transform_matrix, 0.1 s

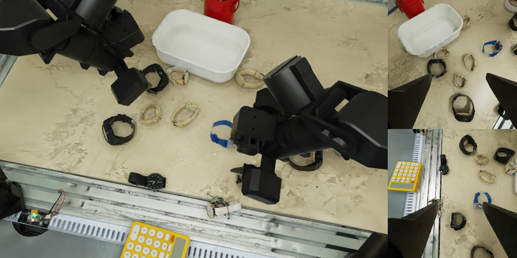R 145 -100 173, 7 55 -83, 100 -2 7, 69. L 283 130 179, 39 -42 -82, -76 -64 -3, 86. Camera -102 -64 710, 45 9 -89, 19 -98 0
right matrix: -0.022 0.998 0.065 0.145 0.837 -0.018 0.547 -0.100 0.547 0.066 -0.834 0.173; gripper: 0.069
left matrix: 0.515 -0.764 0.388 0.283 -0.641 -0.644 -0.417 0.130 0.569 -0.034 -0.822 0.179; gripper: 0.086

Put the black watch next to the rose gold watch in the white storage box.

right matrix: -0.263 0.959 -0.102 0.119 0.846 0.280 0.454 -0.107 0.464 0.033 -0.885 0.119; gripper: 0.070
left matrix: 0.568 -0.754 0.330 0.320 -0.670 -0.656 -0.346 0.150 0.477 -0.024 -0.879 0.129
